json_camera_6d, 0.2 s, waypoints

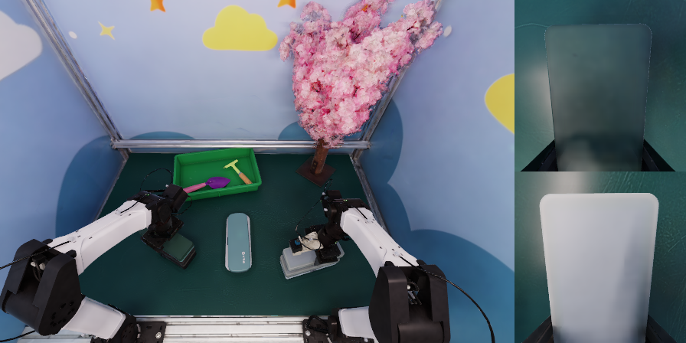R 183 268 730, -26 70 67, -25 -72 65, 68. L -315 227 759, -25 55 80, 49 -64 59, 68. Camera 808, 1 -65 -76
{"right": {"position": [0.183, 0.268, 0.730], "rotation": [-0.933, -0.004, -0.359, -0.247, -0.718, 0.651], "gripper": 0.068}, "left": {"position": [-0.315, 0.227, 0.759], "rotation": [-0.835, -0.540, 0.106, 0.490, -0.641, 0.592], "gripper": 0.068}}

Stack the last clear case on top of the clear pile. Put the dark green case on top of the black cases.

{"right": {"position": [0.187, 0.270, 0.728], "rotation": [-0.930, 0.015, -0.368, -0.263, -0.726, 0.636], "gripper": 0.050}, "left": {"position": [-0.319, 0.231, 0.758], "rotation": [-0.833, -0.542, 0.107, 0.497, -0.651, 0.574], "gripper": 0.050}}
